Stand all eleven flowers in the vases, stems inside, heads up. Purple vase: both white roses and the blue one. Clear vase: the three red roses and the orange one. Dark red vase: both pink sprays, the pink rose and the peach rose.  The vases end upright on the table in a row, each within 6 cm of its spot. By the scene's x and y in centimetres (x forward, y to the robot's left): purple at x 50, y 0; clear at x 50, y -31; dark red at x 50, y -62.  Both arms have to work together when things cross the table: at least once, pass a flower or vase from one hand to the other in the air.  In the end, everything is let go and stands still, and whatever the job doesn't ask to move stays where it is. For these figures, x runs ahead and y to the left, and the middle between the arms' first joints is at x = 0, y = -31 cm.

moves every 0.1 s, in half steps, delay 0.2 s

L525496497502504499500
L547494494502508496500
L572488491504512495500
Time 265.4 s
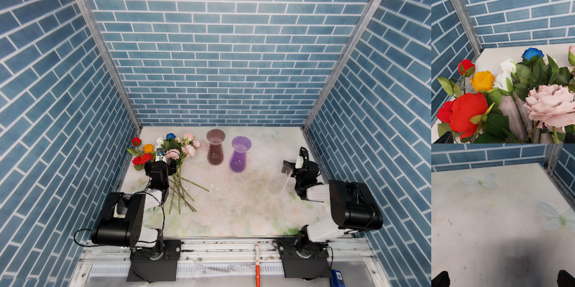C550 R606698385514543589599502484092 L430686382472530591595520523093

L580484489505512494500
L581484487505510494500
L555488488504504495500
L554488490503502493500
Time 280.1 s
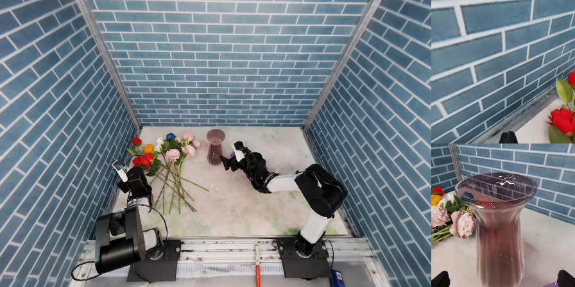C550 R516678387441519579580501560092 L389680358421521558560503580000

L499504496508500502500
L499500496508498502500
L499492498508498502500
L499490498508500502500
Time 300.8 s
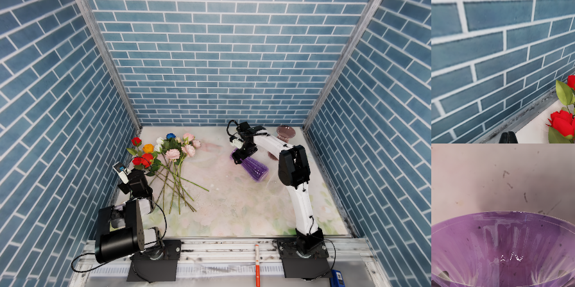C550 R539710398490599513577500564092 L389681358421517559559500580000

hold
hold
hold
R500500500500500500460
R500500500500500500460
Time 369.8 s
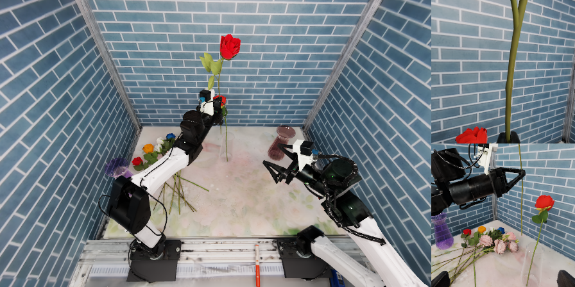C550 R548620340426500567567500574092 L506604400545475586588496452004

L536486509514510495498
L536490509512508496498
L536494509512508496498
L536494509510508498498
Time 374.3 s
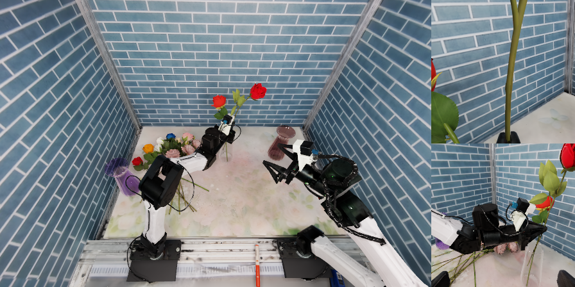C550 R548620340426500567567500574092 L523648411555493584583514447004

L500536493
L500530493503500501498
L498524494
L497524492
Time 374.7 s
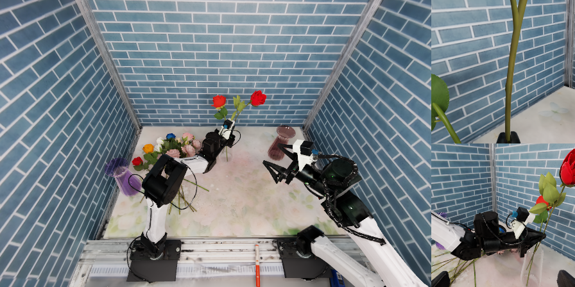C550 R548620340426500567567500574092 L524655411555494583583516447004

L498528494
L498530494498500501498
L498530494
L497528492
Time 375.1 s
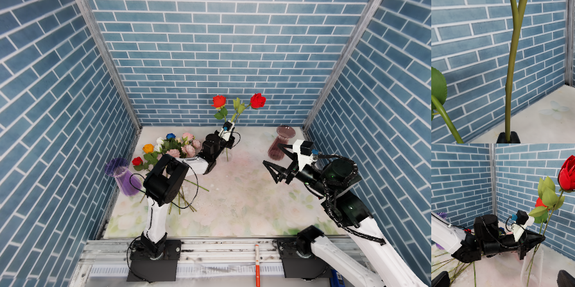C550 R548620340426500567567500574092 L524657411555494583583516447004

L498526494
L498522494
L498514494
L498510494
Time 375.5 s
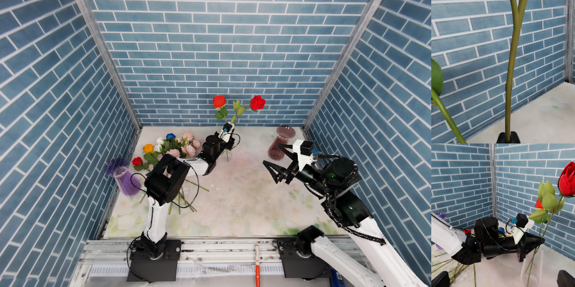C550 R548620340426500567567500574092 L524660411555495583583516447004

L498510494
L498510494
L498510494
L499506496
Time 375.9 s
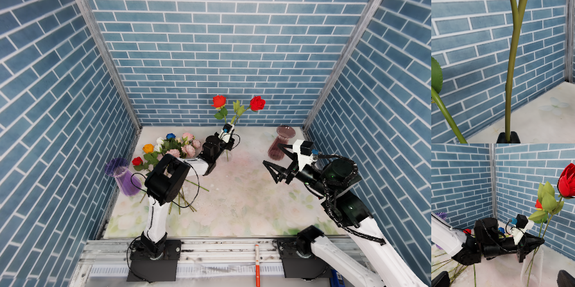C550 R548620340426500567567500574092 L523660410555495583583516447004

hold
hold
hold
hold
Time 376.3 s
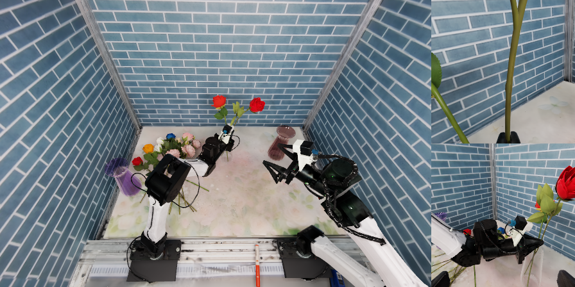C550 R548620340426500567567500574092 L523661410555494583583516446004

hold
L500502500498500501524
L500502500498500501524
L498502501498500501517
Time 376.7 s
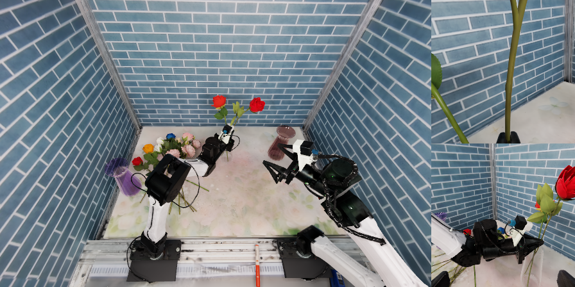C550 R548620340426500567567500574092 L523661410555494583583516446007

hold
hold
hold
L487500482
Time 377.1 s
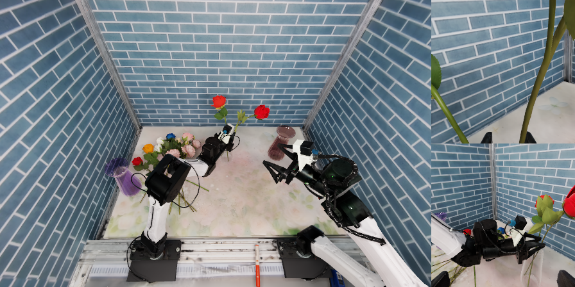C550 R548620340426500567567500574092 L523661410555494583583516446026

L475500464
L457492442497500502500
L448474432497498499500
L443464428499498498500
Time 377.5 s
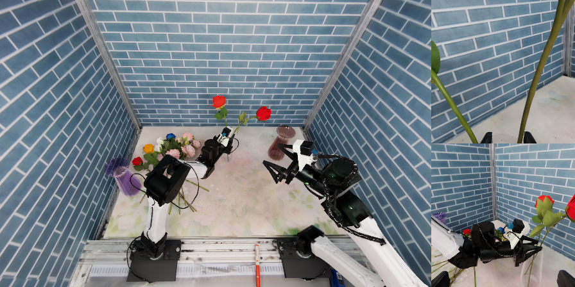C550 R548620340426500567567500574092 L521665406555498583582517446026

L459460451
L453472460489494498500
L442490462477488502500
L441500463472488502500
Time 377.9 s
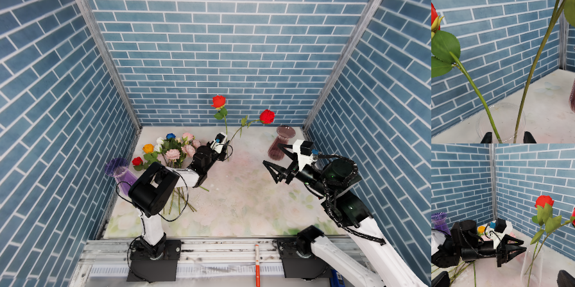C550 R548620340426500567567500574092 L514663396555500583582517446026

L436504467468484503500
L426520474457480505500
L412536471450476508500
L407538467445474509500
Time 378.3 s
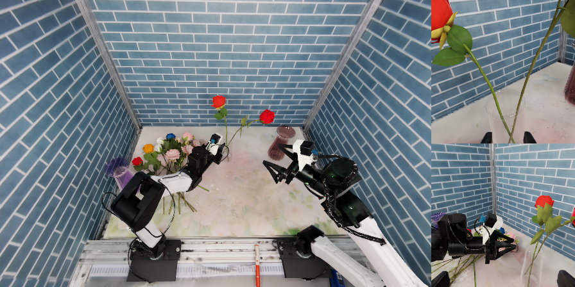C550 R548620340426500567567500574092 L507661389552511585584512447026

L406546463444474510500
L408552462439476511500
L408546462441474509500
L409532461444476510500
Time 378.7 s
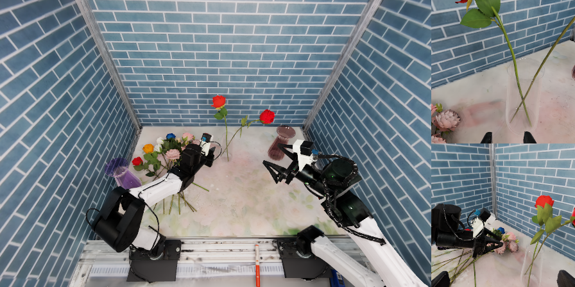C550 R548620340426500567567500574092 L495666384542533584589504454026

L413522456445476509500
L414520453447476508500
L414522450447476508500
L415522447446478506500
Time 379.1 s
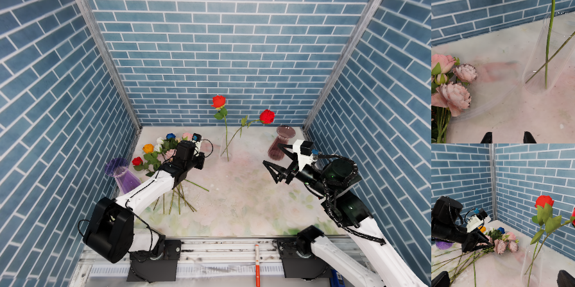C550 R548620340426500567567500574092 L482672380529557577594498465026

L415520444446478506500
L417518443446478506500
L420524441444480507500
L422530440442480508500
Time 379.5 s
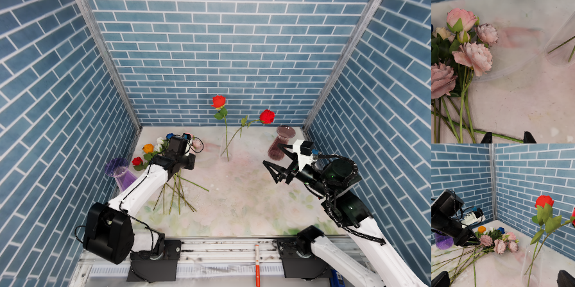C550 R548620340426500567567500574092 L469675374518575563597495477026

L421538438442480508500
L421540438442480508500
L434548444451484507500
L451550454462488505500
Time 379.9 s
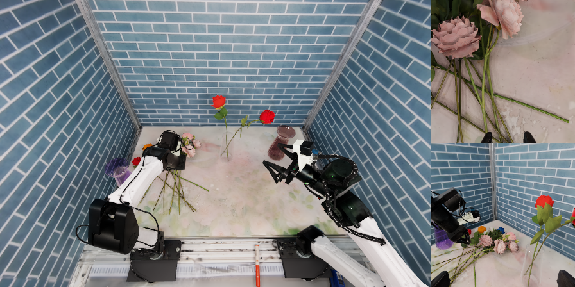C550 R548620340426500567567500574092 L456681368508590543599495490026

L467548462471494503500
L473544468477496502500
L477538470480496502500
L484532477486498500500
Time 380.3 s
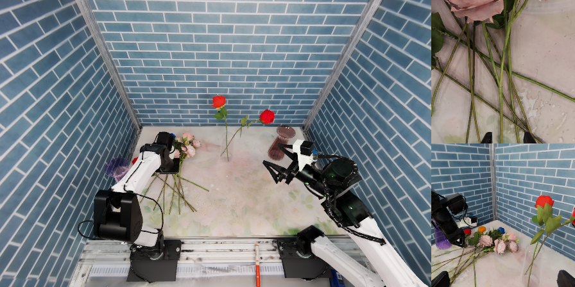C550 R548620340426500567567500574092 L449688364504596527600497498026

L490526482490498500500
L493524486493498500500
L493522490
L494520495
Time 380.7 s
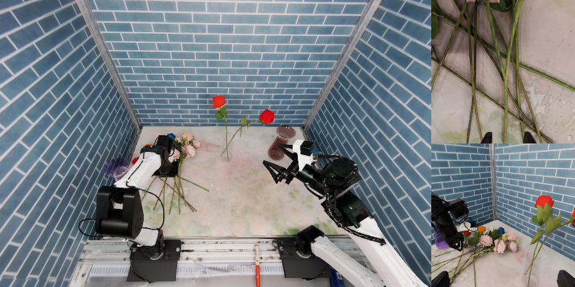C550 R548620340426500567567500574092 L447693361503598521600497499026

L492520496
L493520497
L493514497
L493508497
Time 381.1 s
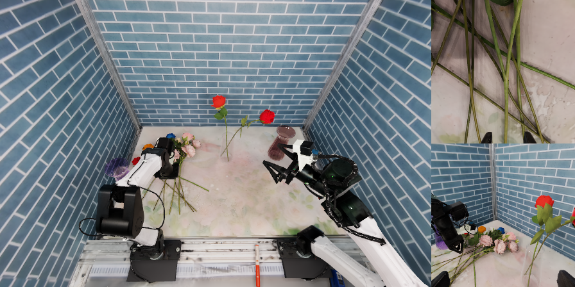C550 R548620340426500567567500574092 L447696361503598521600497499026

L492502496
L493502493
L494502495
L497502492
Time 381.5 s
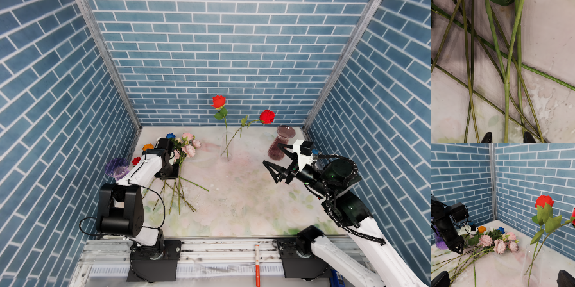C550 R548620340426500567567500574092 L447697361503598521600497500026

L498500494
L499500496
L499500496
L499500496
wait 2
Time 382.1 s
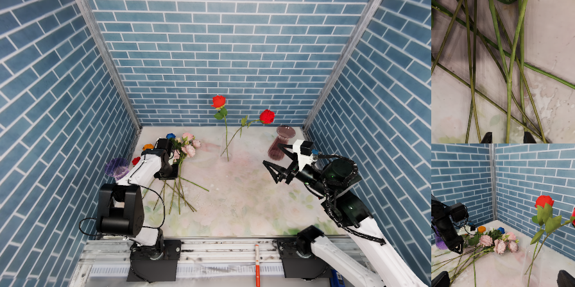C550 R548620340426500567567500574092 L446698361503598520600497500026

hold
hold
hold
hold
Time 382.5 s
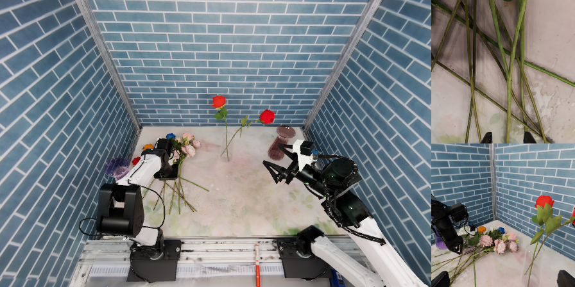C550 R548620340426500567567500574092 L446698360503598520600497500026

L503514508503500501500
L506530515507500500500
L505550518507500500500
L508560521507500500500
L508540526509500499500
L508532529509500499500
L508526529509500499500
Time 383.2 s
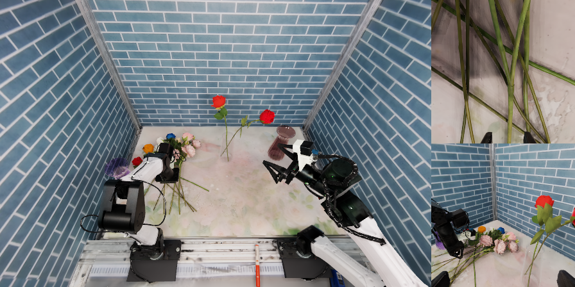C550 R548620340426500567567500574092 L446706360502598518600498500026

L506532523507500500500
L506524515
L506520515507500500500
L506516515507500500500
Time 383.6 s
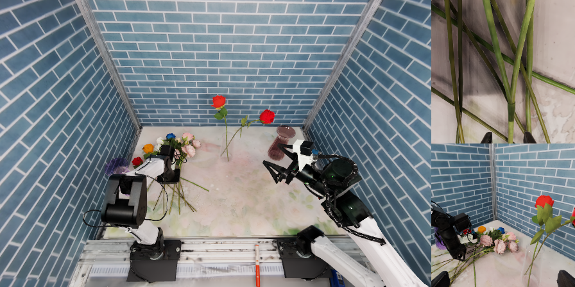C550 R548620340426500567567500574092 L446711362503598519600497500026

L505520514
L505516511
L505516511503500501500
L504516509
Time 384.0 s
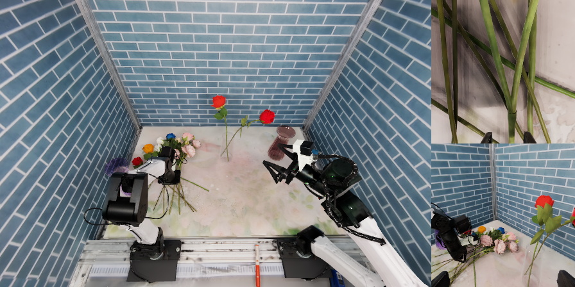C550 R548620340426500567567500574092 L446713362503598520600497500026

L505518507
L505512507
L505508507
L504504509
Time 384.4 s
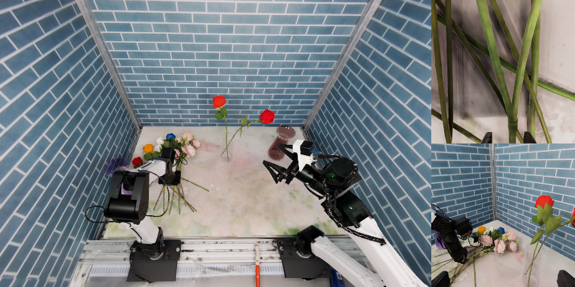C550 R548620340426500567567500574092 L446715362503598519600497500026

L503504508
L505504507
L505504507
L503504505
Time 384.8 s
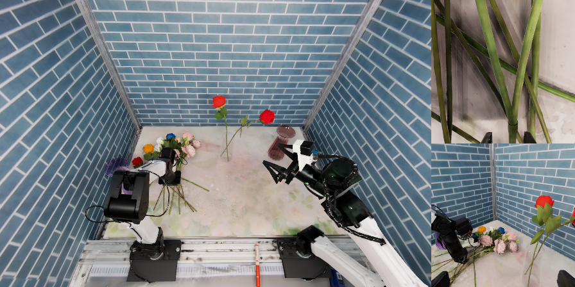C550 R548620340426500567567500574092 L446716363503598520600497500026

L504502502
hold
hold
hold
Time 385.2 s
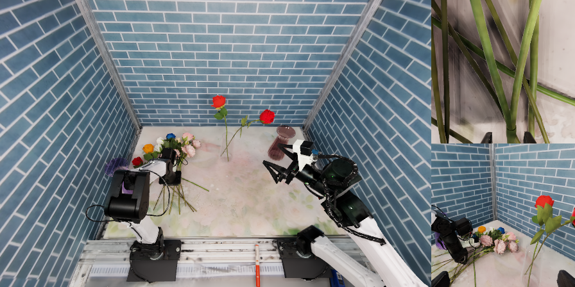C550 R548620340426500567567500574092 L447716363503598521600497499026

hold
hold
R496498501496496508460 L500498500497500499474
R490498502493494515460 L500498500497500499474
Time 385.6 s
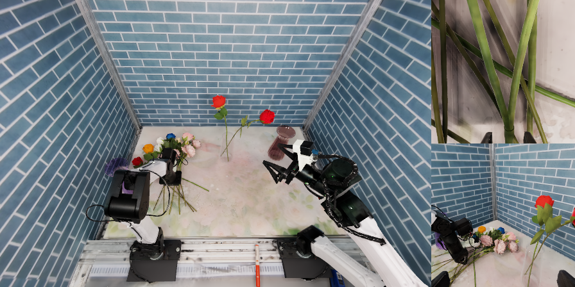C550 R548620340426500567567500574092 L447716363503598521600497500026

R482498505487488526460 L500476500497500499491
R474502508479482536475 L500454500
R471502508477480538485 L500426500
R475496505480480538500 L501402502
